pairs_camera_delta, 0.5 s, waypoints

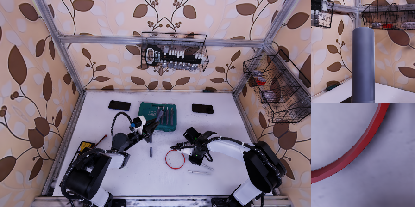R 214 314 908, -1 64 77, 45 -68 57, 23. L 1 88 774, 81 -56 15, 55 65 -53, 13. Camera 909, 3 -63 -77

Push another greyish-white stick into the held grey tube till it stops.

R: position x=+0 y=-1 z=+0 rotation rx=+0.0 ry=+0.0 rz=+0.1 grip=-23 | L: position x=+0 y=+0 z=+0 rotation rx=+0.1 ry=+0.0 rz=+0.0 grip=-13
